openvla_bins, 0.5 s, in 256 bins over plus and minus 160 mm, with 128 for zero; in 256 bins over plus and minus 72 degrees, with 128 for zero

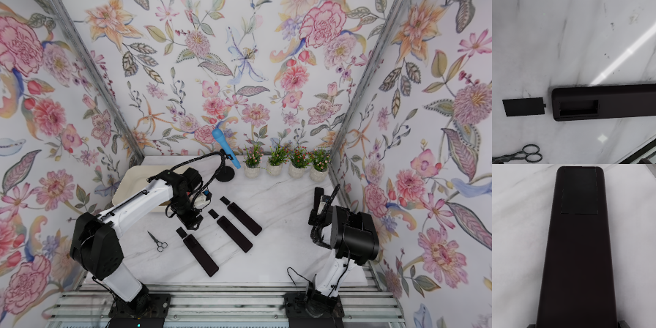R 352 234 955, 21 -19 96, 97 19 -18, 47. L -223 227 787, 5 72 69, 70 47 -54, 82. Camera 870, 0 -68 -73

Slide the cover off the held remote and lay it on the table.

128 106 103 127 128 129 4 128 128 128 128 128 128 223
